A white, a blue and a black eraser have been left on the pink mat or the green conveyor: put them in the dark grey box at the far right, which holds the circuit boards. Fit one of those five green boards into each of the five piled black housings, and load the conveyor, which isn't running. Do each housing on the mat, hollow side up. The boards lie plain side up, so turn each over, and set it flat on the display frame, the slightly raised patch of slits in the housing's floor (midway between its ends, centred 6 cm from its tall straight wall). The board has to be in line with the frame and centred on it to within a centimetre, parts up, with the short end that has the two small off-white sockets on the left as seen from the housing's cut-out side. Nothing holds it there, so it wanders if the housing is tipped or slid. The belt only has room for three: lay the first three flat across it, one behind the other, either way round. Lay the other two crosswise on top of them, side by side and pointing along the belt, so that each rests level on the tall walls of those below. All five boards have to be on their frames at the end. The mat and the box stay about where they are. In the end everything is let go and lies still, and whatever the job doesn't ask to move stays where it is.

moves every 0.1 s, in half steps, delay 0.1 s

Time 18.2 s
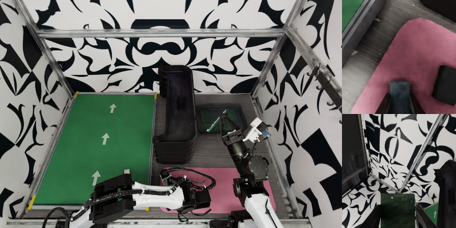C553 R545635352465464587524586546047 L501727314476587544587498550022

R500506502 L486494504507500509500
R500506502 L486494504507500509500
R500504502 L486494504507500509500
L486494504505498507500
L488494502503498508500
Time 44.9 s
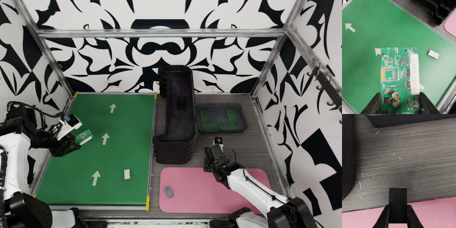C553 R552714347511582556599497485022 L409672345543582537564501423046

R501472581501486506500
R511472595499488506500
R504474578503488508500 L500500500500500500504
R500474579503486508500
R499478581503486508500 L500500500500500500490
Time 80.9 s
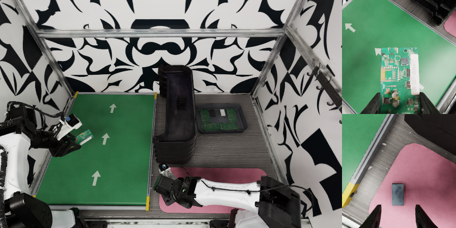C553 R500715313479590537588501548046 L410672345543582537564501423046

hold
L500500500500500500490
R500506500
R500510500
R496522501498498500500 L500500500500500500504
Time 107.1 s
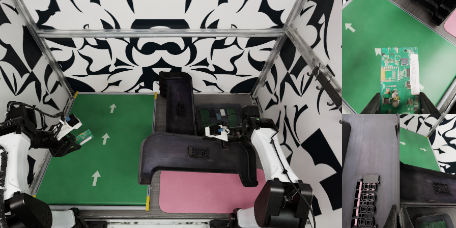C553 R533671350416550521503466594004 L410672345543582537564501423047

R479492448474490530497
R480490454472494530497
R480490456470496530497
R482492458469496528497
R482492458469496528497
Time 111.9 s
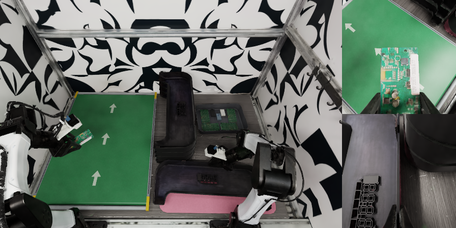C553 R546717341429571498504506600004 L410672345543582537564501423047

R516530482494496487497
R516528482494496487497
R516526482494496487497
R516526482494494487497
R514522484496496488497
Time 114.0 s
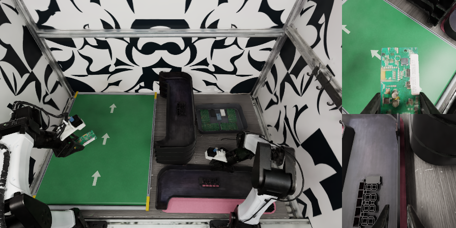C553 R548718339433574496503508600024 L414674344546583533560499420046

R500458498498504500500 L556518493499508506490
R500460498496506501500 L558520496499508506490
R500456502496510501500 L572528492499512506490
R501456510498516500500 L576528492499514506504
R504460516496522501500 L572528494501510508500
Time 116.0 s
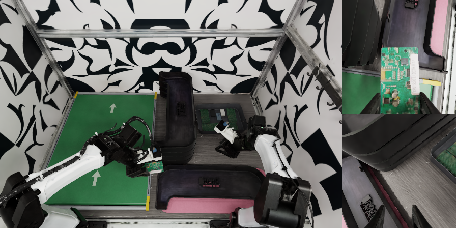C553 R554694353445577532563513577036 L479697327547588501515494401046

R517458552510538499500 L589526502512506498490
R512466545512528498500 L566510511512502496490
R510466545512528498500 L573504515513502494490
R510464545512528498500 L580504513515504492504
R511460549514532498500 L596514505515508492500
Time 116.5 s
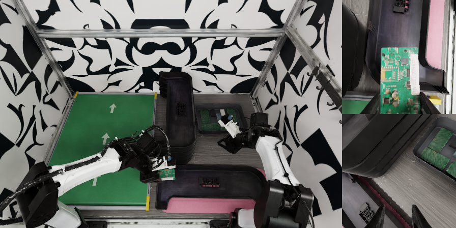C553 R557690358453578542577513562036 L491704323546589498508494401046

R508464545514524498500 L573510506513506492490
R510460547516528498500 L570508511513504492490
R513458549516530498500 L568502513513502492490
R513454551516530498500 L576504510513504492504
R510458545516524498500 L560502508511504492500
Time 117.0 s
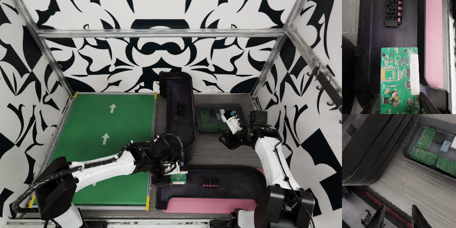C553 R559687361461579548587514547036 L503708321547588497501496400046

R511456549518528498500 L548500510511500492490
R513456549518530498500 L540498515511498492490
R513452549518532498500 L542498513511500492490
R510454547518524498500 L536496513509500495504
R510454545520522497500 L528494514509498495500
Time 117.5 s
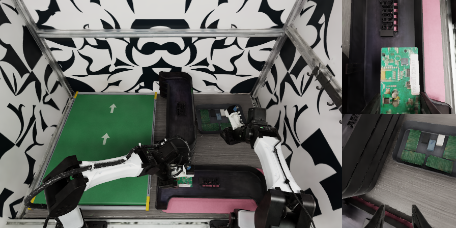C553 R561684364471579554594513532036 L509711319547588496498497400046

R508458543520520497500 L524490515509498495490
R508458543520520497500 L522490513509498495490
R508454543520520497500 L522490513507498495490
R508452543522518497500 L522490513507498495504
R508452543522516497500 L518492512507498495500
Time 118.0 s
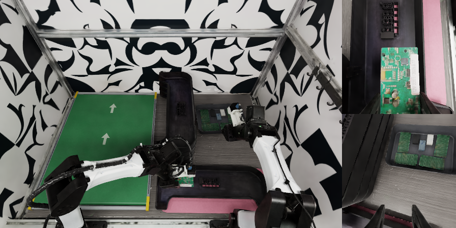C553 R563683367478579557597512520036 L510710320548588497498498400046

R503458538520512497500 L511498509506498497490
R501460536520508497500 L505500505
R499462534520504497500
R498464533520502497500 L500502500500500500504
R498464533520500497500
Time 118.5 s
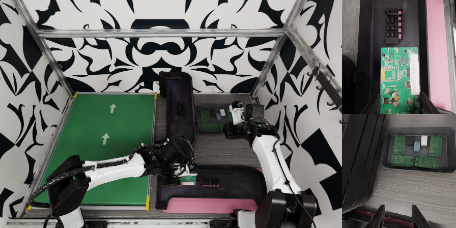C553 R564682368482579558598512514036 L512710321549587501499501400046

R496464533520500497500 L500500500500500500490
R498468529518500498500
R499476522514500498500
R500484514510500499500 L498500498498500500504
R501490508506500499500
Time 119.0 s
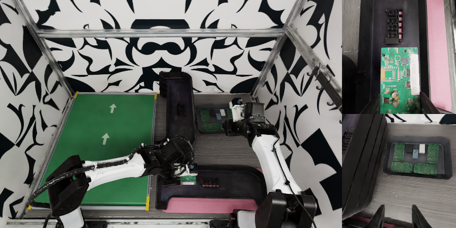C553 R563678371483576563598510514036 L512710321550587501499501400046

R501494504 L498500498498500500490
hold
hold
L498500498498500500504
hold
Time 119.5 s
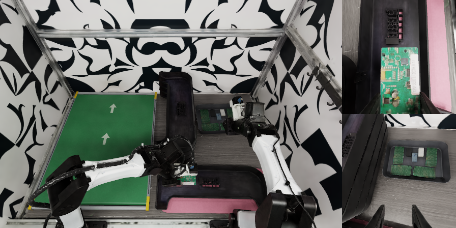C553 R564677372483574565598509515036 L512710321550587501499501400046

L498500498500500500490
hold
hold
hold
L498500498500500500504
L510504501
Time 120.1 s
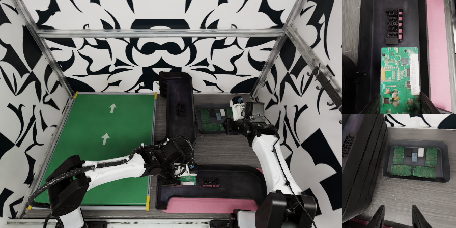C553 R564677372483574565598509515036 L512710321550587501499501400046

L522508501500500500490
L551518505
L575524506500502498490
L573522506501502496504
L574522508
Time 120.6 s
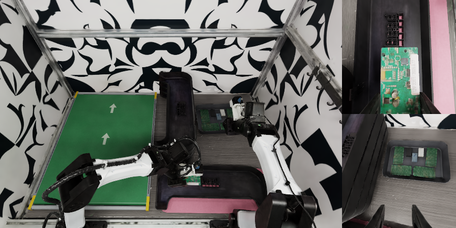C553 R564677372483574565598509515036 L519713322549587499498500400046

L578520512503500496490
L589520514503500494490
L568516511503498496490
L555518507504498497504
L547518508
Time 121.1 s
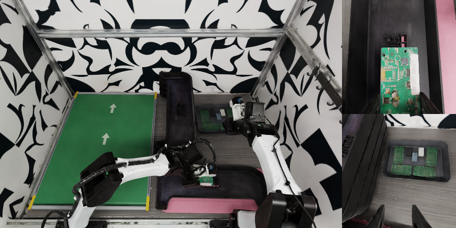C553 R564677372483574565598509515036 L532718323551586498498499400046

L550520510504498497490
L541522507
L529522506
L525520505504500499504
L523518505
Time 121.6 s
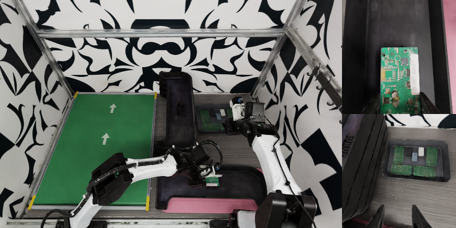C553 R563677372483574565598509515036 L539721324551586498498498400046

L521516505506500497490
L521516505506500497490
L519518504506498497490
L515516504
L513514504506498499504
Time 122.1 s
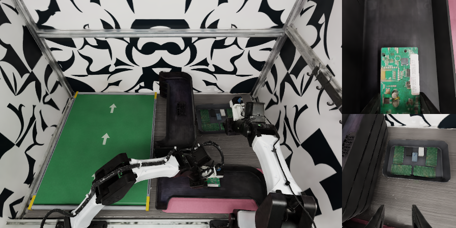C553 R563677372483574565598509515036 L541724324551586498498499400046

L511512505
L509512505504500499490
L508512503
L508510503
L509508505
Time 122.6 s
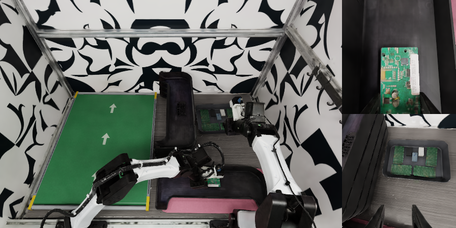C553 R563677372483574565598509515036 L541725324551586498498499400046

L508508503504500499504
L508506503
L506502503504500499490
L506500501
hold
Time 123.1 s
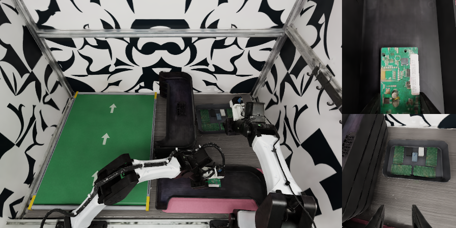C553 R563677372483574565598509515036 L542726324551586499498500400047

L500498502502500500504
hold
L500498500500500500490
L500498500500500500514
L500500500500500500514
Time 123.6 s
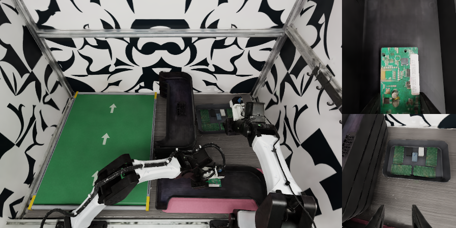C553 R563677372483574565598509515036 L542726324551586500498501400048

L500500500500500500511
hold
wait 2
L500494500
L500488500
L498472498
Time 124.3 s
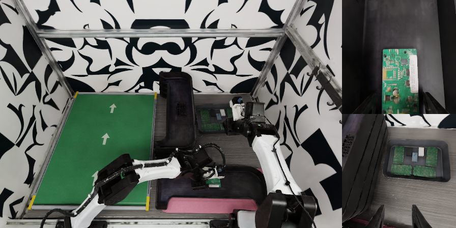C553 R563677372483574565598509515036 L543726324551586500498501400060

L497458494502500500500
L494444483510500501500
L492426473518500502500
L494418456530500498500
L491418449540500495500
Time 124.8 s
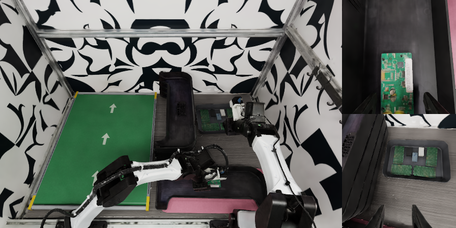C553 R563677372483574565598509515036 L544721322551586504498506400060

L489444445545498492473
L491468451547496490473
L495480478537494489485
L498480488535494487500
L503470494532494486500
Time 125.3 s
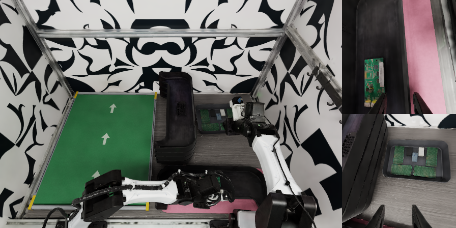C553 R563677372483574565598509515036 L543717307553582521493529405033

L501466492530494484500
L503464492524496487500
L501466492519498487500
L498470498517496488500
L494474499515496490500
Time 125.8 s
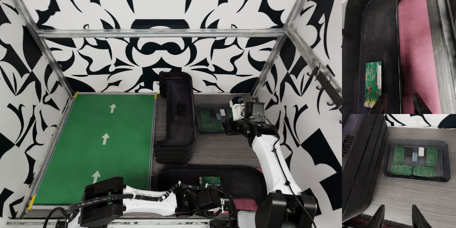C553 R563677372483574565598509515036 L544717304556576532495542409033

L493478495513496492500
L497474494511498490500
L496478497509498493500
L494484497507498493500
L491484495505498495500
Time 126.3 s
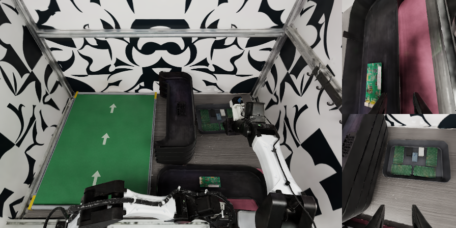C553 R563677372483574565598509515036 L545717303558573537497547412033

L491486495
L491486495
L491486493
L491488493
L491488493
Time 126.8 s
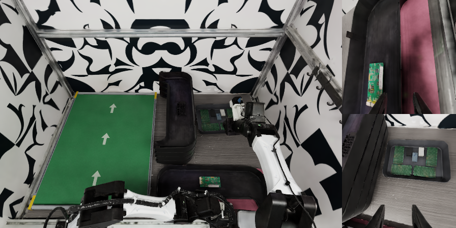C553 R563677372483574565598509515036 L545717303558572539499549413033

L491488493
L495488495
L497492496
hold
hold
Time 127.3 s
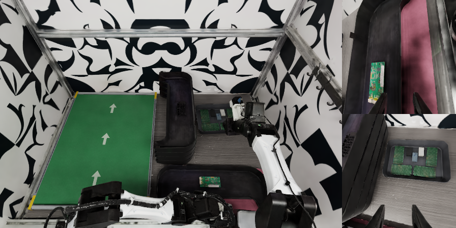C553 R563677372483574565598509515036 L544715302559571539499549413033

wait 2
L501506504
L503508508
L506518513
L509528521
L511538525
L512548527
L510554529
L505550526
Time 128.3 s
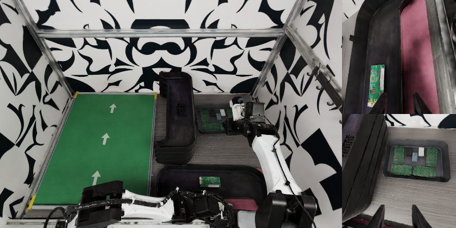C553 R563677372483574565598509515036 L545716303561570538498549413033

L505542524
L507538521
L505544522
L503546522
L501546522
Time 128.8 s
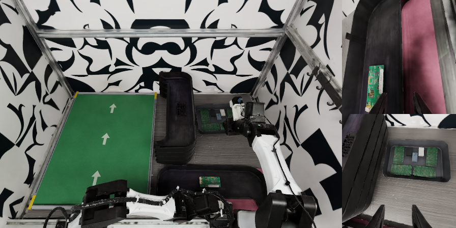C553 R563677372483574565598509515036 L546719305561570538498549413033

L501544522
L499540520
L498538516
L498536514
L498536514
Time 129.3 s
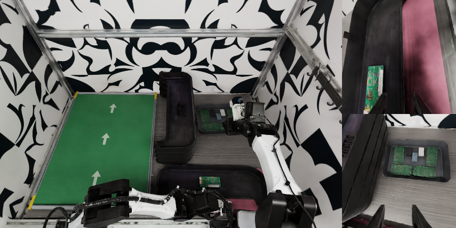C553 R563677372483574565598509515036 L547721306561569538498549413033

L498536512
L498530512
L499516508
L503502504
L502496502
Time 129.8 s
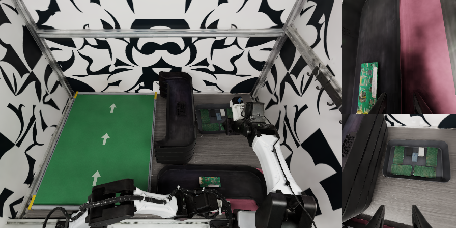C553 R563677372483574565598509515036 L546725307559571539498549413032

hold
hold
hold
L502498500500502500468
L502500500500502500468
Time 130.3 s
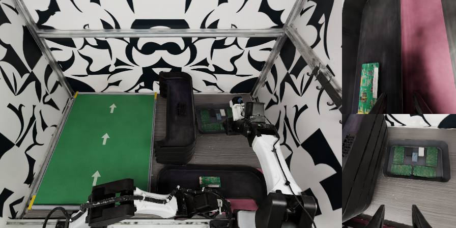C553 R563677372483574565598509515036 L546725307559571539498549413022

L502498500500502500488
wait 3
L500494502
L500490502
L500480502
L500468502
L500458502
L500448502
L500444500
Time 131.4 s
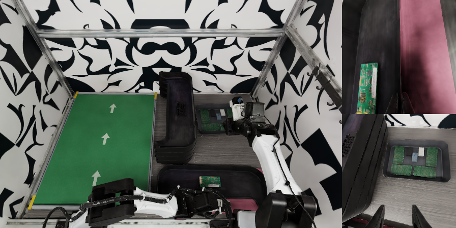C553 R563677372483574565598509515036 L546725307559572538498548412004

L500442500
L500444500
L500446498
L500448498
L502448500
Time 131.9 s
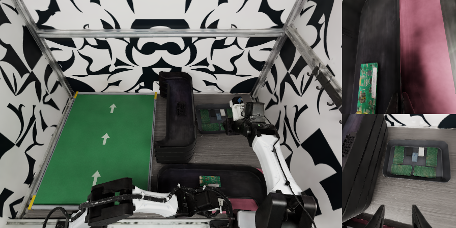C553 R563677372483574565598509515036 L546724307558573537497547412004

L502450500
L502448498
L504452499503500494498
L510458501505498491498
L517466506505498489498
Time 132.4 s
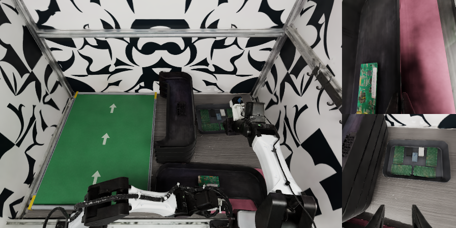C553 R563677372483574565598509515036 L544722307556575536495547412004

L519470508504498487498
L519474508505498489498
L515476506503498490498
L515480506503498490498
L511484505503498492498
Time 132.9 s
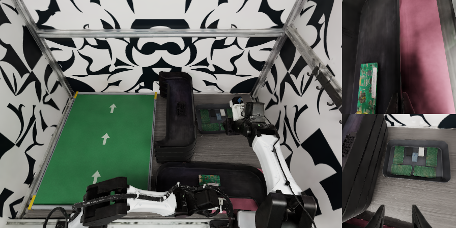C553 R563677372483574565598509515036 L545720307557573537495547412004

L507490505503498494498
L503496504
hold
L498504498
L496506499
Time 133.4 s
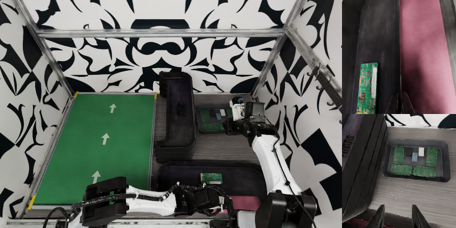C553 R563677372483574565598509515036 L546718308560570538498549413004

L496506499
L496506499
L496506499
L496506499
L496506499
L496506499
L492496497498498502498
L487488496
L473464492498494502498
L458448489499490504498
L446438487499488506498
L440438486497486506498
